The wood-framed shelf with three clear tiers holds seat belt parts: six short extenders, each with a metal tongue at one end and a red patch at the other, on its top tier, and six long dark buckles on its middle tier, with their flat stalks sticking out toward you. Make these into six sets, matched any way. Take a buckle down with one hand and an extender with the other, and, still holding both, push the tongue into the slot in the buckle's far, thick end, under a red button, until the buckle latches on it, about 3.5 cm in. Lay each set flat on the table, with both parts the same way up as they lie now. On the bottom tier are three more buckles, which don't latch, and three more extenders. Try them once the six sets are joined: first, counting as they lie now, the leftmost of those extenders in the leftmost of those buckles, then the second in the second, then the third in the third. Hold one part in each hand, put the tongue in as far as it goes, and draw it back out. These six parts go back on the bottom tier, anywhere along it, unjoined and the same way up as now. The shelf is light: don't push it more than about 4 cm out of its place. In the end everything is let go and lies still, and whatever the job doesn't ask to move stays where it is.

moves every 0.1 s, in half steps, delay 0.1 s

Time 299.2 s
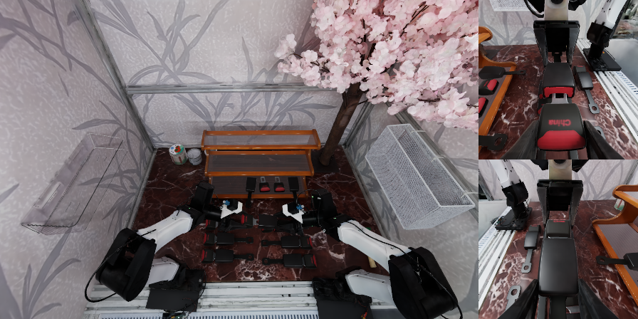C551 R531692330407537503503501600045 L505690329594534492491500400049

R485494504503500502490 L516496505506504492490
R486490502505498504490 L515490503507504493490
R487486501507496507490 L516486502509506491490
R490486500505496506490 L513486502509506494490
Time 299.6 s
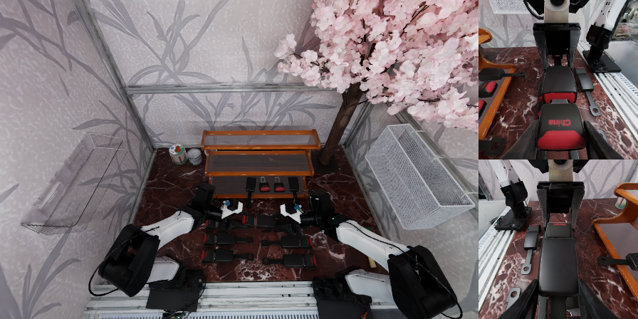C551 R530693330407538503504502600045 L505690329594532491491500400049

R490486500505496506490 L513486502509506494490
R490486500506496505490 L513486502509506494490
R490486500506496505490 L513486502509506494490
R490486500506496505490 L513486502509506494490
R490486500508496506490 L513486502509506494490
R490486500508496506490 L513486502509506494490
R490486500506496505490 L513486502509506494490
R490486500506496505490 L513486502509506494490
R490486500506496505490 L513486502509506494490
R490486500506496505490 L513486502509506494490
R490486500506496505490 L513486502509506494490
R490486500506496505490 L513486502509506494490
R503490492504494505490 L501490496506508495490
R515494483500492503490 L488496489502510497490
R530496482499492504490 L471498489500508497490
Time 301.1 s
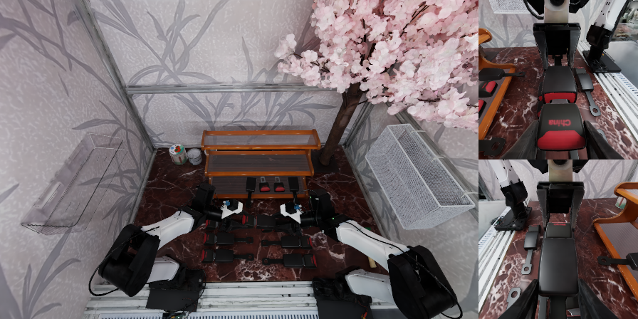C551 R530693329407538502503502600045 L505691329594532491490500401049

R546496484498496503490 L456502493498506499490
R553496509503510500490 L446502506500498500490
R546494521507516497490 L449498512503494500490
R516478546511536505490 L443490545510476500490
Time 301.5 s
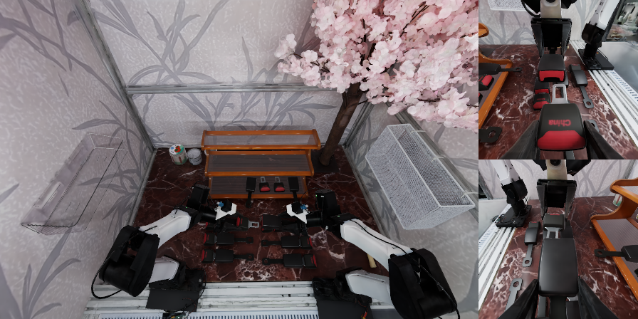C551 R536693331408538505506502600045 L499692328594531489490497401049

R492468573513560509490 L437484573514458501490
R471474585509582514490 L424480598516436499490
R459474594505598521490 L414486608513420499490
R459482594502604521490 L405492614507410500490
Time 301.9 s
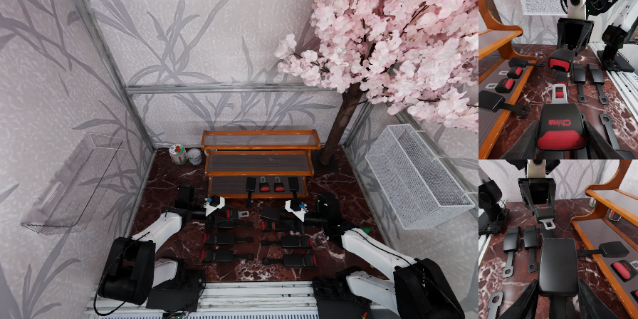C551 R533692337411537527527497596045 L489691337595530511512500401049

R465488596502608521490 L399490619507404500490
R472498593502610518490 L393486620508402499490
R477502590503612517490 L386484620508400499490
R476500588506612512490 L388482614510404500490
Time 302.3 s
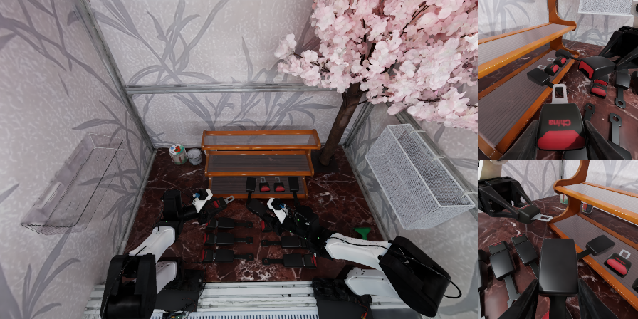C551 R521697343427538557561500579045 L475693350582531549552498415049

R473492589511614508490 L388480607512408501490
R473494582515612506490 L417488578509432501490
R478504571513610502490 L442498552506454502490
R480512562512604497490 L461496533505472504490
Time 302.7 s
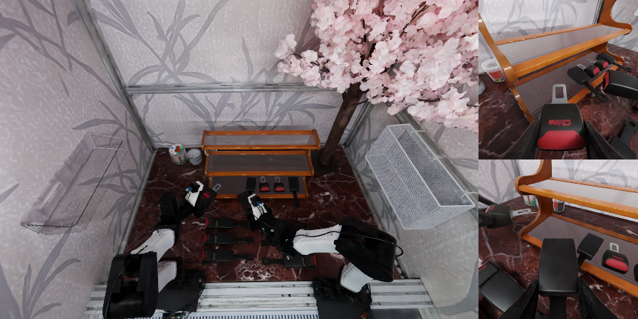C551 R507700352457537582588498547045 L464694361561532573577497437049

R480514555512598494490 L470490528508480503490
R477506545510572500490 L475486524509484504490
R477500532506546505490 L475486524509484504490
R505502516504530501490 L476484522511486505490
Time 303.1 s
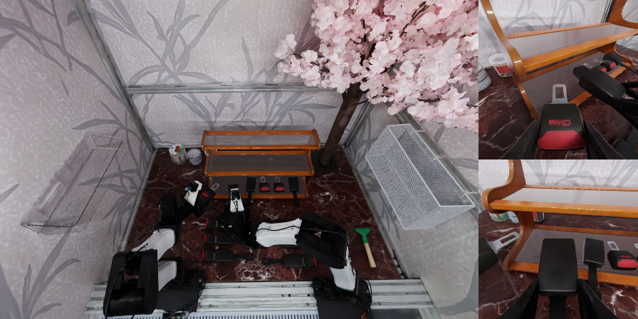C551 R493701360488534593599501513045 L463695362558533575580496440049

R519502508504522498490 L476484522511486505490
R529506501504516495490 L479486519509488504490
R527508500505514494490 L485488514508490503490
R523506502505512494490 L491490509506494502490
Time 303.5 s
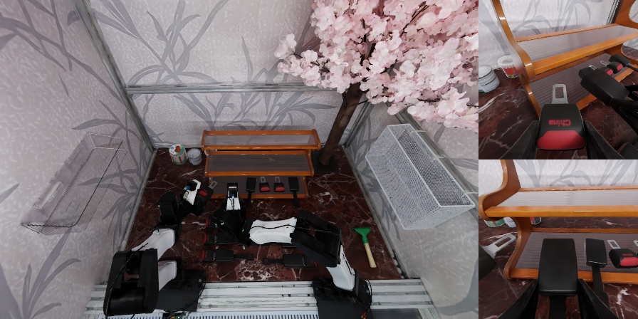C551 R492701361493534594600503507045 L461694364554531578583499444049

R523504502505512494490 L496494505
R520504502504510495490
R516502502502508497490
R510502500
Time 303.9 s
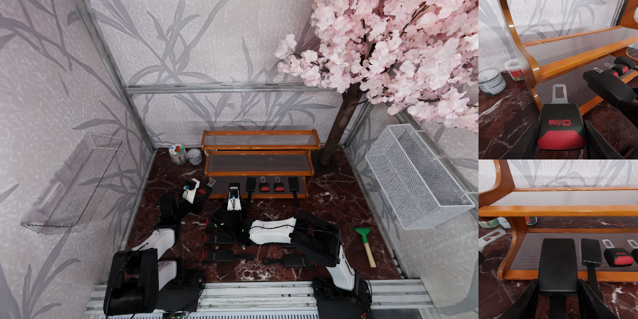C551 R494701361497533594600501503045 L460693365552530580584501446049

R506502499
R503502500
hold
hold
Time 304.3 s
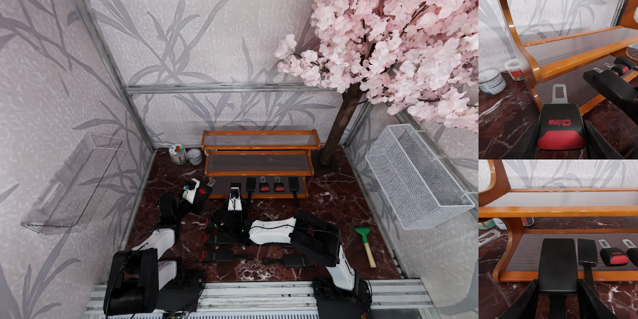C551 R495701361499532595600501501045 L460693365551530580584501446049

hold
R491508516499496502490
R487514532498492503490
R482532569498490503490
R478542602495490506490
R484544614494492505490
R487540604491494506490
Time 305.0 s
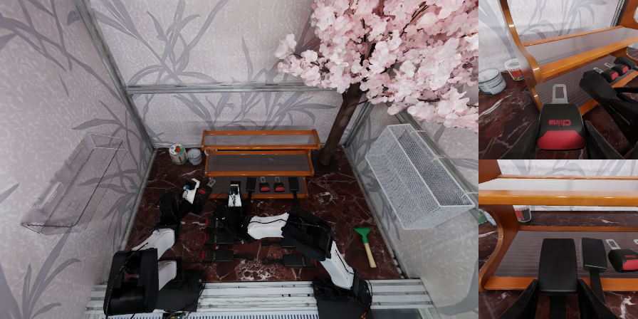C551 R495709371499535594600499501045 L460693365551530580584501446049

R483528564497494508490
R481524536501494508490
R480522510501492506490
R484520505500492503490
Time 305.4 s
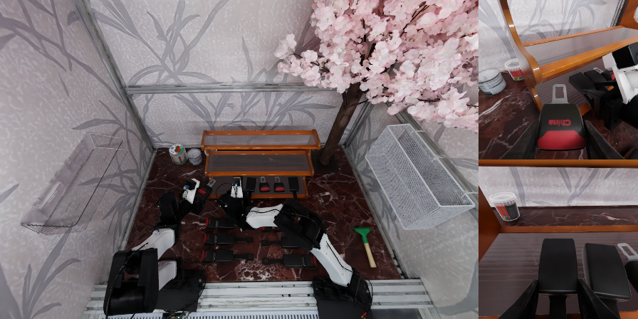C551 R497717381502538593600499498045 L460693365552530580584501446049

R484506505501494506490
R484498505501494506490
R485498504499494504490
R486498505500494503490
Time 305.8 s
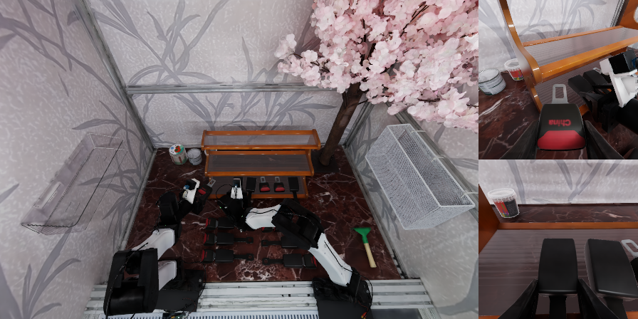C551 R497718382502537593600499499045 L460693365552530580584501446049

R485498504500494503490
R486498505500494503490
R486498505500494503490
R489498502500494503490
R493498503
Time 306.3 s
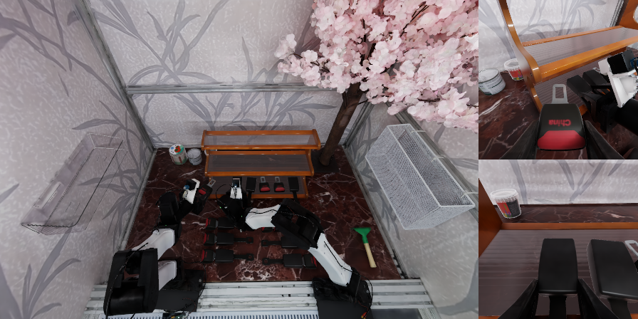C551 R496718382500537593600500500045 L460693365552530580584500446049

R496498502
hold
hold
hold
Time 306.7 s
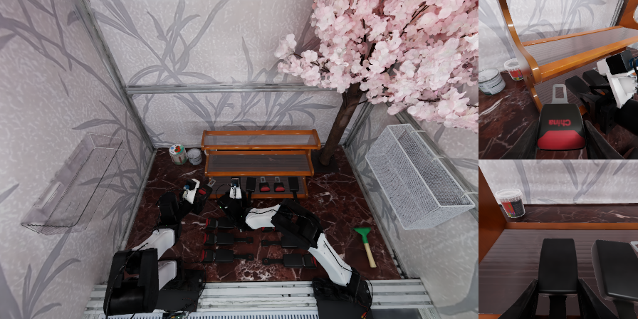C551 R495718382498537593600501502045 L460693365552530580584500446049

hold
R503500500500502500518
R503500500500502500518
R503500500500502500517
hold
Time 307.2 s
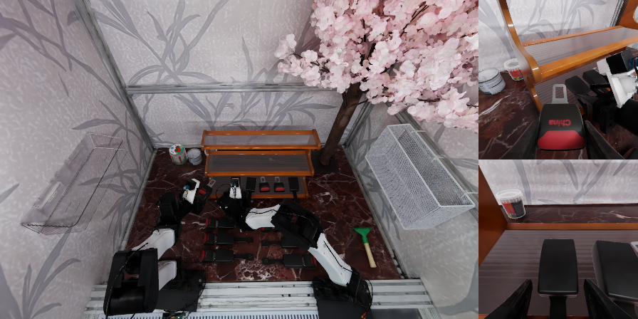C551 R495718382497537593600501502062 L460693365552530580584500446049

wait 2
R505494486 L491498523502476501490
R508486471500504500500 L481494543502450501490
R517472456500500503500 L487496552502430501490
R525456442504494505500 L487494555504418501490
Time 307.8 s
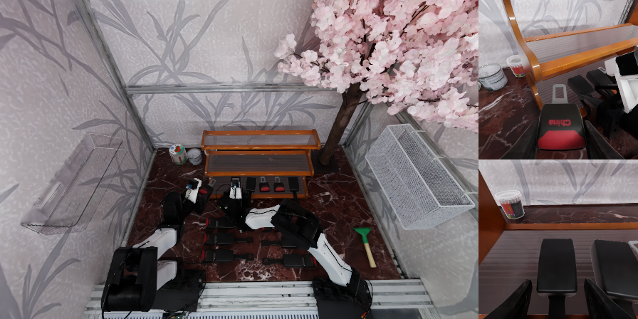C551 R495719381499537593600501501062 L462695367545533583588500453049

R557442452506488509500 L493492534506416502490
R581438470509482514500 L495486516509414501490
R604446486511480513500 L509468519516428495490
R616452497512480511500 L522464528521440488490
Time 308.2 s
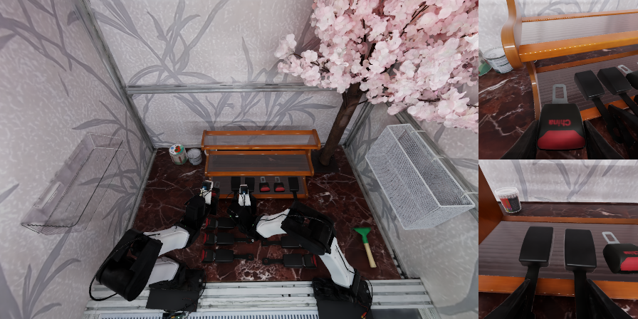C551 R507716372495537593600500506062 L470701367521540589597503476049

R602462499509482509500 L522478555522466486490
R582468495506484505500 L525486578522488486490
R554474494505488504500 L515498585521496488490
R540482492502492501500 L508500587520496490490
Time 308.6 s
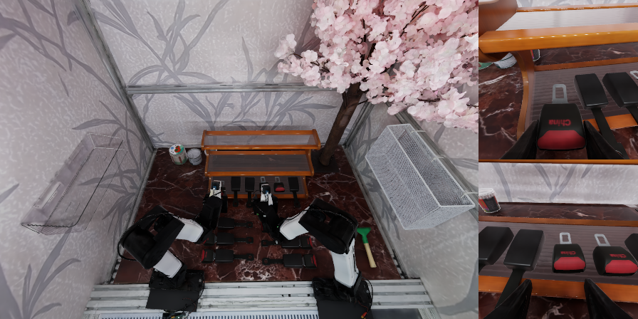C551 R528715372494537593600499507062 L475707373510539591599503488049

R517484493502492501500 L507502569520496492490
R505482494502492504500 L504506552518496496490
R497480498502494504500 L499508532511496498490
R495480496502494504500 L496510522507494500490
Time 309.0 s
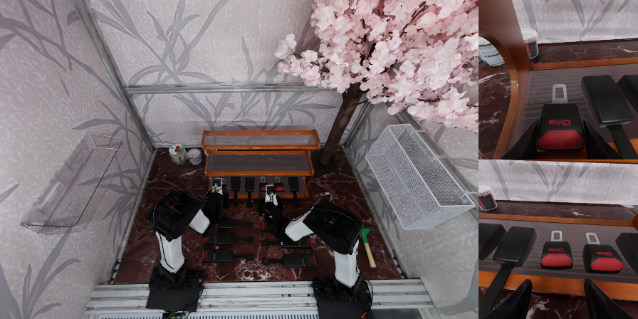C551 R532716371493537592600498509062 L475715380509539592599501489049

R497480498502494504500 L494498518507494500490
R498480496502494504500 L495494514506496502490
R498484496 L495494511503496502490
R500494497 L493494510503496502490
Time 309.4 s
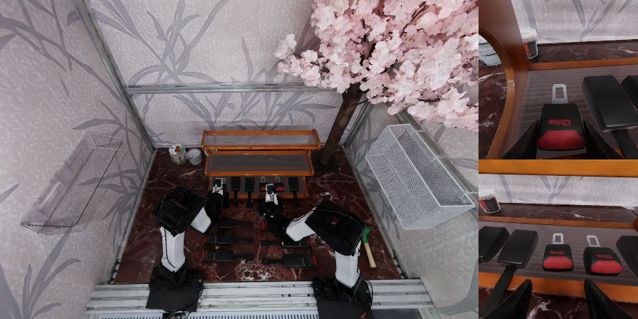C551 R531713371491536593599500510062 L475716381510537592599501489049

L493494510503496502490
L493494510503496502490
L495494511503496502490
L496494509
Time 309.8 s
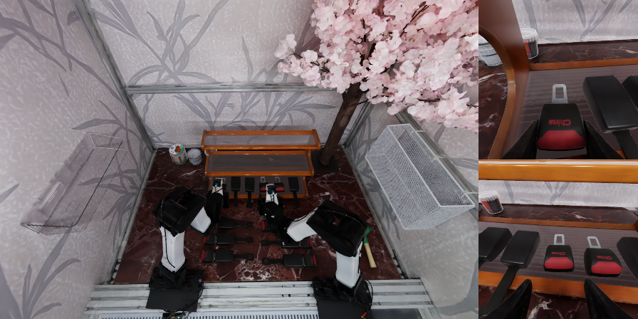C551 R531713371489536592599500512062 L475716382509537592599501490049

L496496505
L496498502
L496498502
L497498500
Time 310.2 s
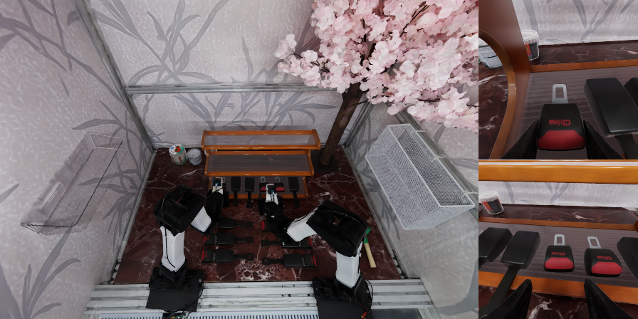C551 R531713371489536593599500512062 L475716383508537593600502491049

L499496502
L499496502
hold
hold
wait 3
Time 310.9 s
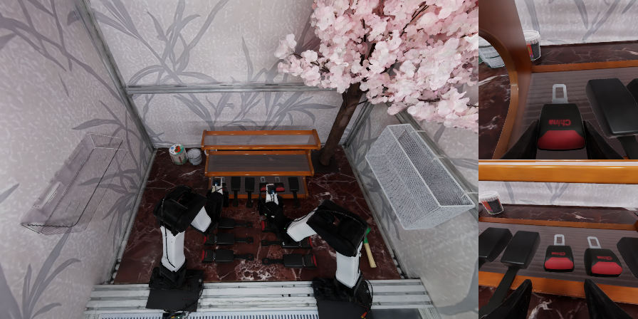C551 R531713371489536593599500512062 L474715383507536593600502491049

hold
hold
L503500500500500500517
L503500500500500500517
L503500500500500500515
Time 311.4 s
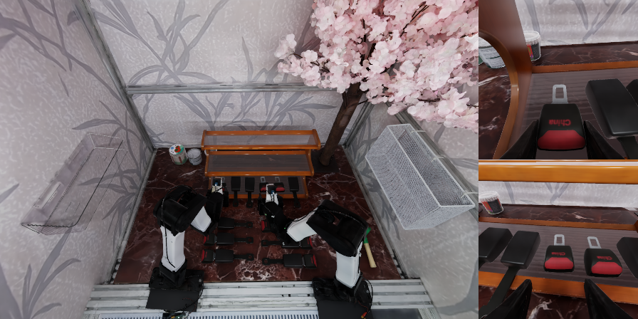C551 R531713371489536593599500512062 L475715383507535593600502491056

L500506497
L499510494
L499508494
L490508476492496504500
L480506456491492506500
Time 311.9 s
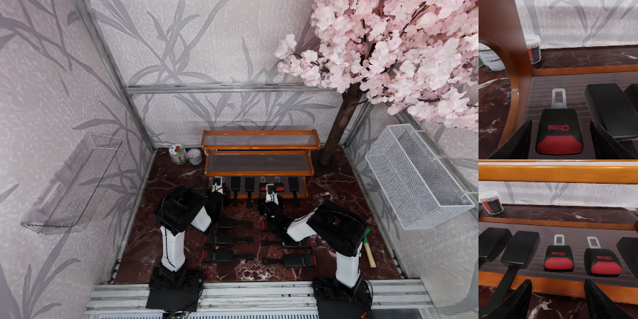C551 R531713371489536593599500512062 L475714383507534594600501492064

L491496434489486509500
L511484424487480511500
L550474438491484509500
L565480451493484507500
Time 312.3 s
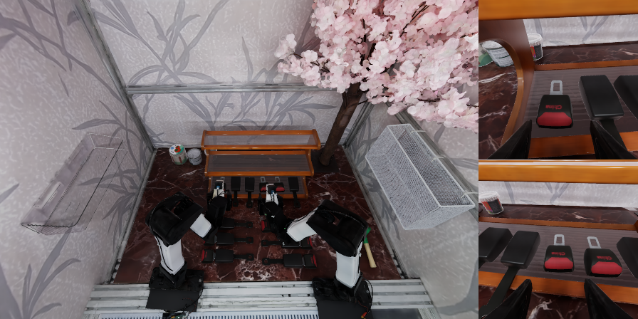C551 R531713371489536593599500512062 L478711375503536593600504495064

L562486476495490504500
L555484488497496498500
L525494493
L504502495
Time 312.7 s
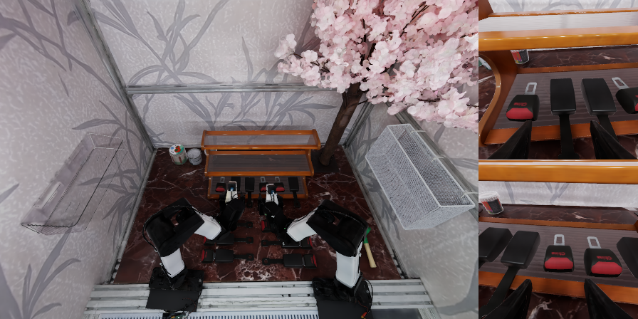C551 R531713371489536593599500512062 L491705371504535593600503495064

L495508494
L496508495
L499506494
L499504494
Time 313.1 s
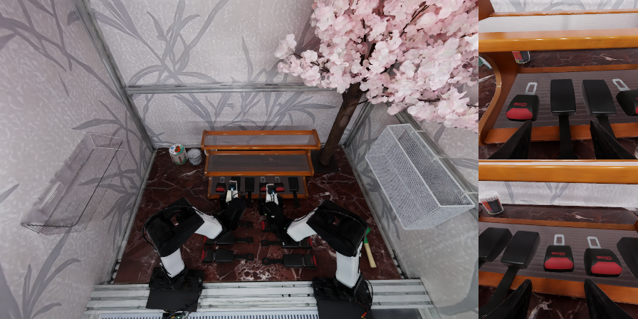C551 R531713371489536593599500512062 L491706371502536593600503496064

L501504496
L500500497
hold
L500496500
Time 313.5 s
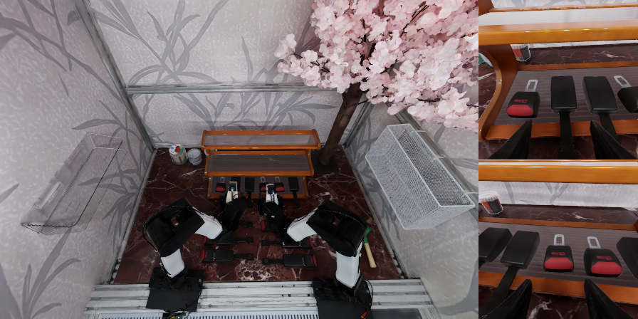C551 R531713371489536593599500511062 L491707371502538593600504497064

L502494501
L502494501
L502494501
L502494501
L502496501
hold
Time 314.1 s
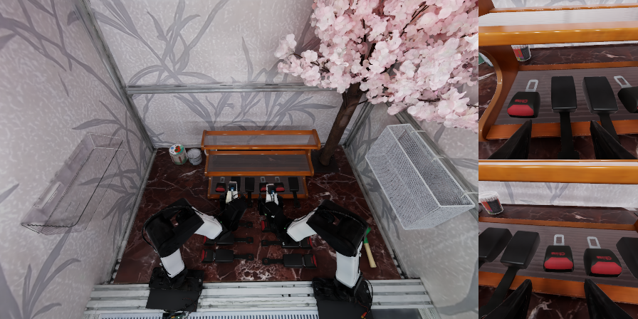C551 R531713371489536593599500511062 L490706371502537593600504497064

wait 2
R496506519
R493512537
R489518556502500501500
R482514566504496505500
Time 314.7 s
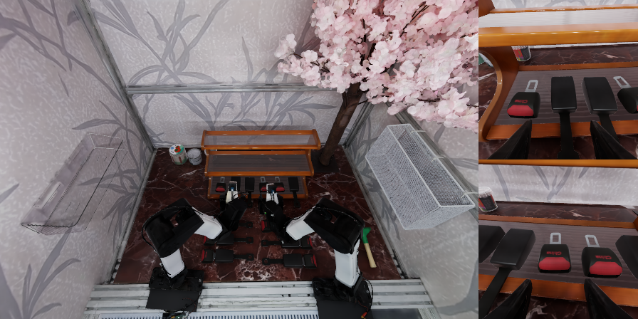C551 R533716374492538592600499509062 L491706371502537593600504497064

R482510556504496505500
R484506543504496505500
R482498524502496504500
R483494513502494504500
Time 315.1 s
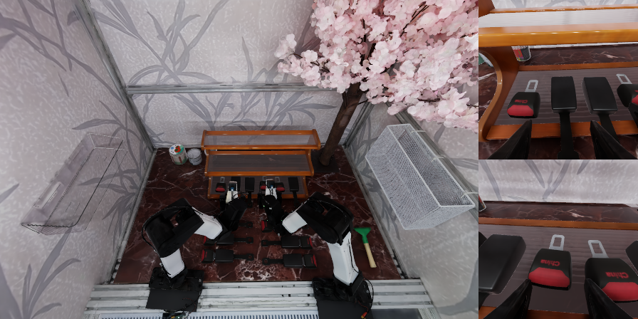C551 R533720382494537593600499507062 L491706371502537593600504497064

R485494507502494501500
R485494507502494501500
R485494507
R485494507
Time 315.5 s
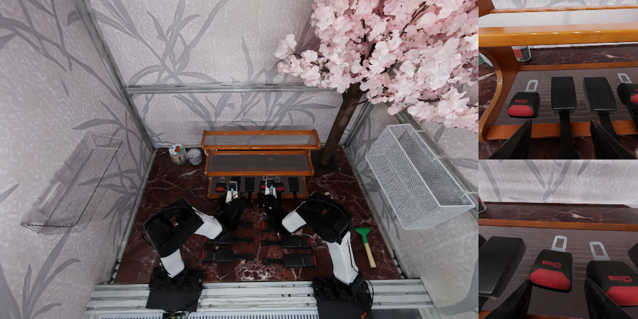C551 R533719382493537593600499507062 L491706371502537593600504497064

R488494506
R492494504
R496496502
R496498502
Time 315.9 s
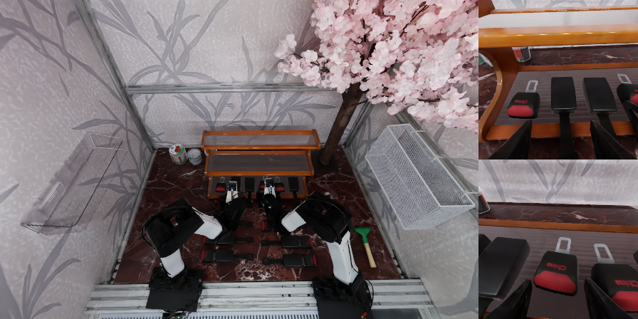C551 R531719383491537593600500510062 L491706371502537593600503497064

R499496502
hold
hold
hold
R500500500500500500460
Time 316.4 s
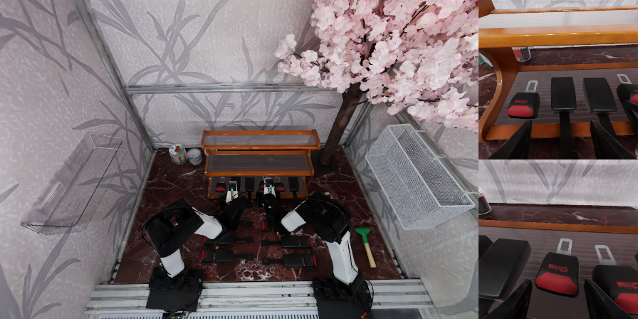C551 R531719383491536593600500510062 L491706371502537593600503497064

R500500500500500500460
R501500498500500500460
R501500498500500500460
R501500498500500500460
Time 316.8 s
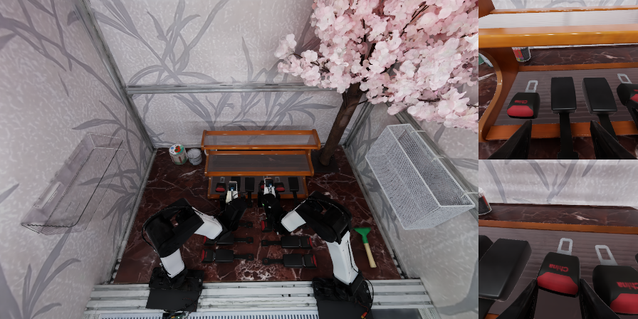C551 R531719383491536593600500510047 L491706371502537593600503497064

R506490492497502498490
R512482484492504494490
R510456458492502494490
R511430434494500495490
R501410414502476504490 L514508498500496503500
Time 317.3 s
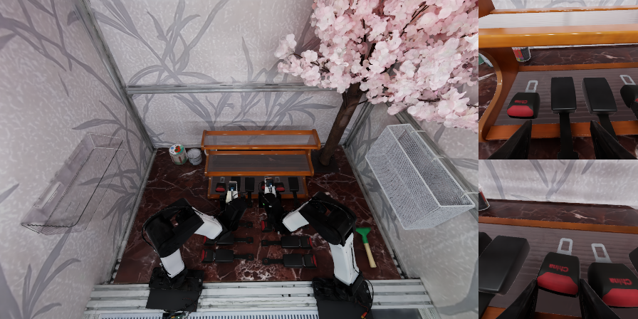C551 R532717380492540591599497510047 L491706371502537593600503497064

R488402407507454510490 L528514498500490503500
R497428402506426509490 L562524496499490504500
R498444397505406506490 L579538493497488508500
R510460394501400506490 L569536493495492506500
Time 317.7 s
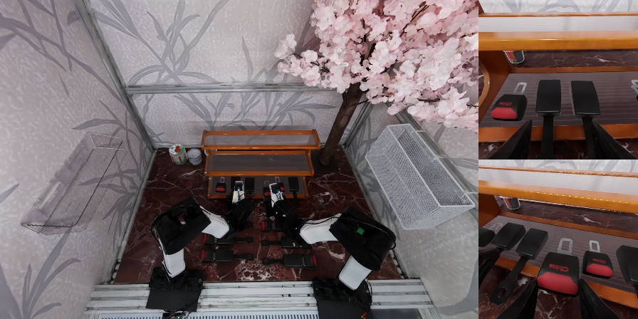C551 R534707365470540587595500533047 L500706371502535594600502498064

R512466385498396506490 L552530496496498505500
R506466379497396510490 L514524498495496506500
R508472373496396509490 L497522498495496506500
R512476368495398511490 L487522498496494509500
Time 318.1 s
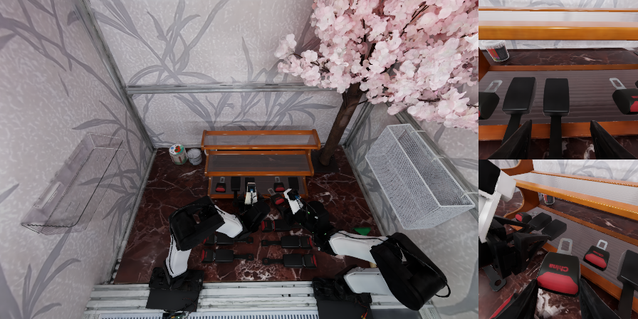C551 R543701354438539568575503566047 L511707371503535594600500497064

R515474363493398513490 L485522497496496509500
R518474370494408515490 L487520498496496509500
R518464382495418516490 L487520498496496509500
R513460401498432516490 L490520497497498508500
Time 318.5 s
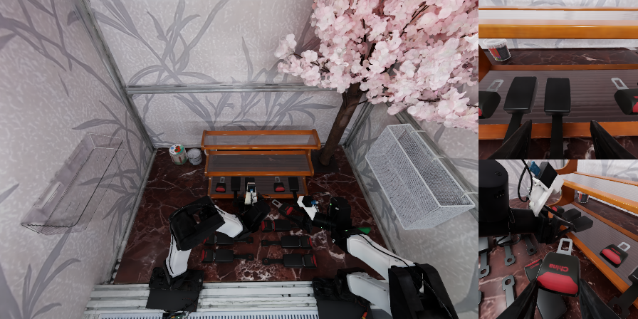C551 R550697342417539541546505589047 L510708371502535594600501498064

R512460412499442514490 L491514499496498505500
R505470417496450512490 L496506499
R506470420495456511490 L496502499
R505466425496460512490
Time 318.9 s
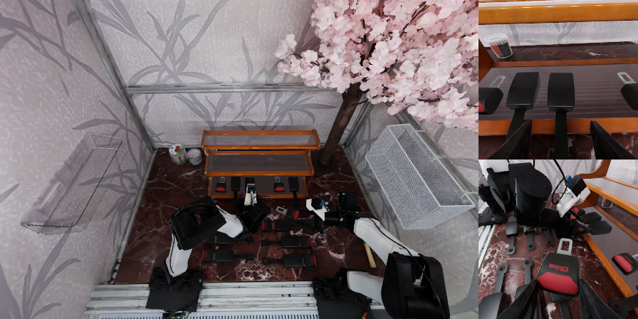C551 R555694336410539520523502597047 L509710370500537593600504499064

R505462432497462515490
R502466452497472515490
R501468471498482513490
R496470478498490513490
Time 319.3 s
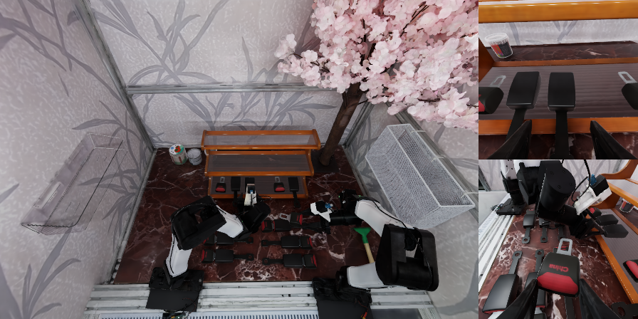C551 R557693332409540506506498600047 L509710370500537593600504499064

R494472481493496513490
R492474480489498512490
R491474481485500511490
R493476483483502513490
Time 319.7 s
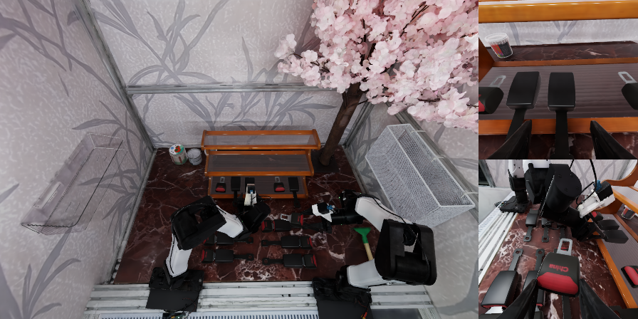C551 R558693332408539505502493600047 L509710370500537593600504499064

R493476483482502512490
R492480484483502510490
R492480487486502509490
R493484490489502509490
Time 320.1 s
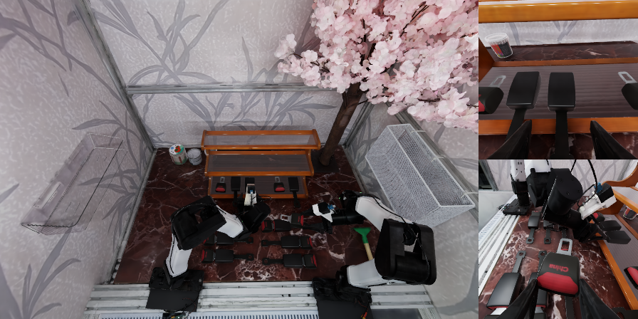C551 R557691331407538503502497600047 L509710370500537593600504499064

R496488492493502507490
R498494496
hold
hold
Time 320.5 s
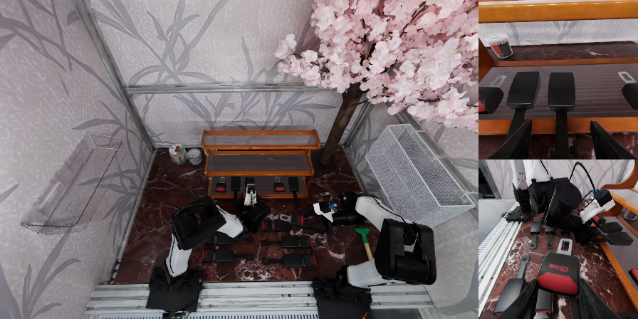C551 R557690330406534503503501600047 L509710370500537593600504499064

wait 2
L508504520502500497500
L515510538503500492500
L516520556503500492500
L516532566
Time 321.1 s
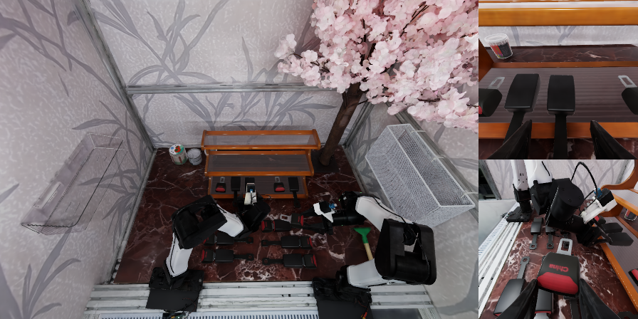C551 R557689330406534503503501600047 L509710373499536593600502500064

L507536555497504500500
L503534540498504503500
L506522522
L511516513
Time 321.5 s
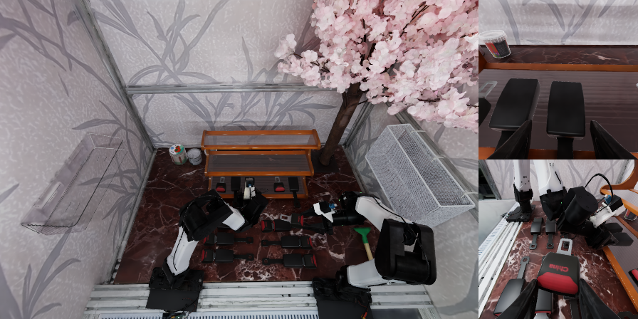C551 R557689330406534503503501600047 L508714380497536593600502503064

L514512508
L514510508
L513512507
L508510506
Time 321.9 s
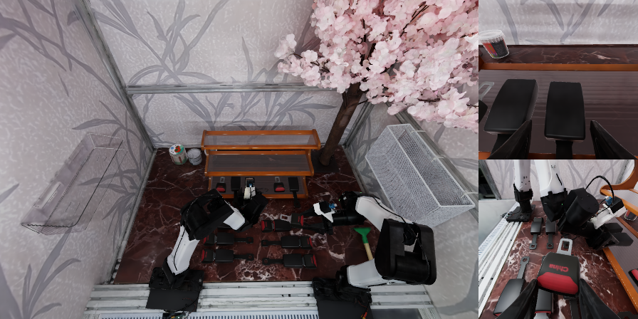C551 R557689330406534503503501600047 L509715381498536593600502502064

L505506504
L502502504
hold
hold
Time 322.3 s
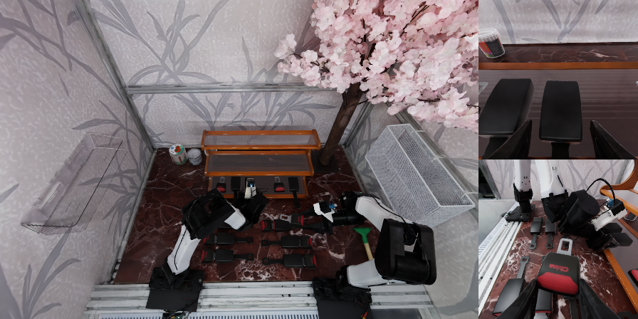C551 R557690330406534503503500600047 L510716382499536593600502500064

hold
hold
L498500499500498500460
L498500499500498500460
L498502499500500500460
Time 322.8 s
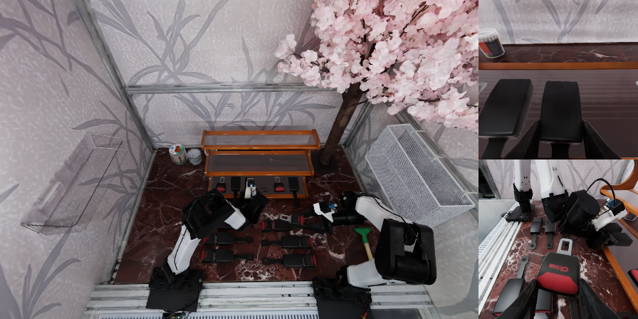C551 R557690330406534503503500600047 L510716382499536593600502500046

L498500499500500500460
L498500499500500500460
R482508514503504500490 L493488493496498505490
R465514531507508500490 L488476486494496508490
